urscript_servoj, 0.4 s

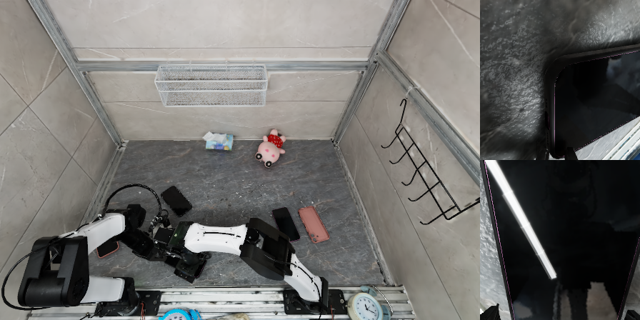R joints 74 126 97 -62 -2 7, 112 95 26, -4 0 -100, 91 -41 -4, 80. L joints 0 80 34 -56 29 26, 139 224 22, -21 -48 -85, -33 -79 52, 13. Camera -117 -57 888, 64 -1 -77, -1 -100 0
servoj([1.2910, 2.1931, 1.6902, -1.0883, -0.0337, 0.1289]) # right
rq_move(31) # right
servoj([-0.0043, 1.4023, 0.5891, -0.9836, 0.5036, 0.4546]) # left
rq_move(219) # left

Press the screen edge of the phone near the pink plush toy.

rq_move(32) # right
servoj([-0.0021, 1.4076, 0.5879, -0.9750, 0.4898, 0.4545]) # left
rq_move(218) # left
